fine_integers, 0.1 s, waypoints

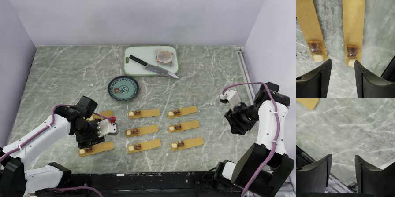R 190 -368 129, 25 29 -92, 74 -67 -1, 40. L 164 214 61, 7 -25 -97, -98 -21 -2, 40. Camera -179 6 955, 52 -3 -85, -2 -100 3
18962,-36848,12905,-26752,-11885,-5259,3980,16373,21402,6064,23093,-18769,3158,4044

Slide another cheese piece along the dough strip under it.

18948,-36884,12924,-26780,-11853,-5247,3958,19779,21827,7396,23902,-17909,2767,3998
